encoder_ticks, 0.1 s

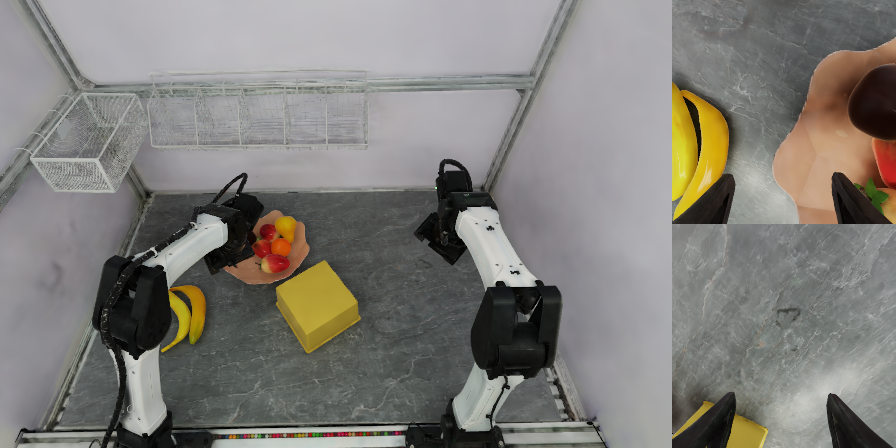R joints 0 101 90 -60 0 43, 399 -307 165, 31 0 -95, -65 -73 -21, 66. L joints -21 117 94 -60 -26 -54, 417 225 100, 27 37 -89, 59 -79 -15, 69. Camera -116 -58 892, 63 -1 -77, -2 -100 -1
2051,3194,3068,1362,2053,2532,66,1808,3374,3122,1365,1749,1436,69

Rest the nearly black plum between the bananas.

2051,3194,3068,1362,2053,2532,66,1794,3408,3198,1387,1761,1367,70
